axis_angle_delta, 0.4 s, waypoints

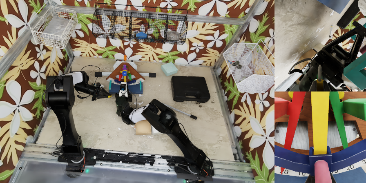R 418 102 88, 100 0 -2, 0 -100 1, 20. L 340 195 92, -2 -92 -39, 56 -33 76, 11. Camera -158 2 876, 57 2 -82, 8 -100 3

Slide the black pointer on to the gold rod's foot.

right position: 0.0 0.0 0.0; rotation: 0.02 0.00 1.00 0.1; gripper: 3.3
left position: 0.0 0.0 0.0; rotation: -0.73 0.67 0.13 0.1; gripper: 0.0
